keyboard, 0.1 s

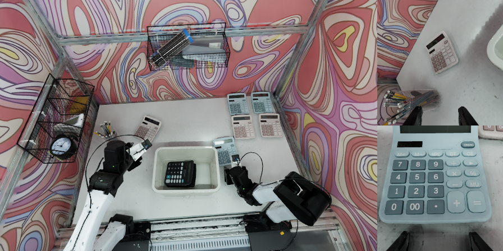R 194 984 400, -13 61 78, 99 0 16, 55. L -247 760 402, 9 60 80, 56 63 -53, 35. Camera 997, -2 83 56, 100 2 0

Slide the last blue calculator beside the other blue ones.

R> a1 f1 w6
